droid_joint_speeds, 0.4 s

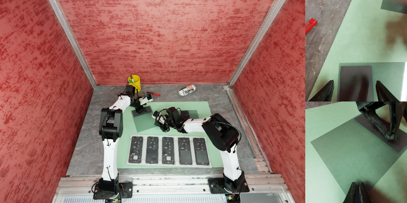R joints 37 123 67 16 -22 -17, 384 56 19, 35 71 -61, 90 -43 1, 4. L joints -9 136 107 -38 35 58, 509 124 38, 20 -62 -76, -96 -27 -4, 66. Camera -86 87 883, 61 -1 -79, -4 -100 -2

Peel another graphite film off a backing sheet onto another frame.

[0.00, 0.00, 0.00, 0.00, 0.00, 0.00, 0.96, 0.00, 0.03, -0.01, 0.02, -0.01, -0.01, 0.30]
